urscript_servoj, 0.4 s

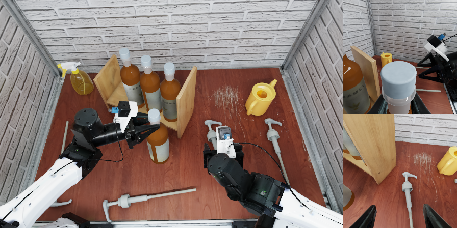R joints 57 50 39 -28 42 27, 238 -153 216, 87 11 -48, 13 -99 2, 64. L joints -23 71 43 23 51 1, 279 42 303, 27 -96 -5, -96 -27 5, 29. Camera -49 -22 892, 52 2 -86, -2 -100 -3
servoj([0.9990, 0.8777, 0.6766, -0.4806, 0.7325, 0.4778]) # right
rq_move(72) # right
servoj([-0.4005, 1.2387, 0.7519, 0.4096, 0.8897, 0.0145]) # left
rq_move(172) # left

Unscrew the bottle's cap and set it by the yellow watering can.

servoj([1.2384, 1.0265, 0.9313, -0.7684, 0.9318, 0.7348]) # right
servoj([-0.5301, 1.3821, 0.7330, 0.6506, 0.8940, 0.0170]) # left
rq_move(255) # left
